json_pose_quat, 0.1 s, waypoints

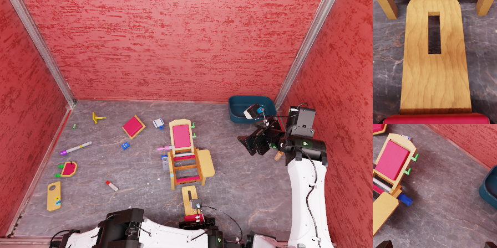R 316 -275 304, 68 43 -60, 63 -76 18, 72. L 103 -102 44, 69 13 -71, 15 -99 -3, 71. Camera -117 -55 872, 63 -1 -78, 1 -100 2
{"right": {"position": [0.316, -0.275, 0.304], "rotation": [0.075, -0.826, -0.341, -0.443], "gripper": 0.072}, "left": {"position": [0.103, -0.102, 0.044], "rotation": [0.045, -0.923, -0.066, -0.377], "gripper": 0.071}}

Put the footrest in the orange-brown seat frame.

{"right": {"rotation": [0.075, -0.824, -0.341, -0.445], "gripper": 0.073}, "left": {"position": [0.113, -0.104, 0.051], "rotation": [0.025, -0.924, -0.079, -0.374], "gripper": 0.061}}
